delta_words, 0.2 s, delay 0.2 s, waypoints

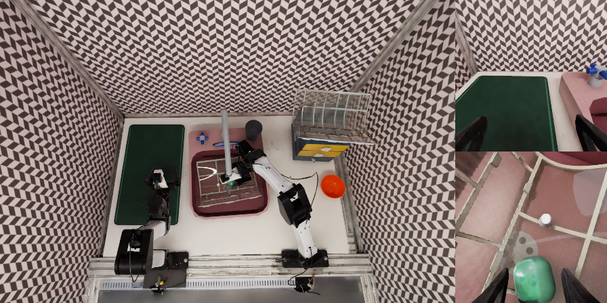R 15 1102 259, -52 81 -26, -47 -1 88, 54. L -285 1012 287, -5 11 99, 100 0 5, 93. Camera 1150, 0 94 35, 100 0 0

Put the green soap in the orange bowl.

R right 0 tipaway 0 close 3
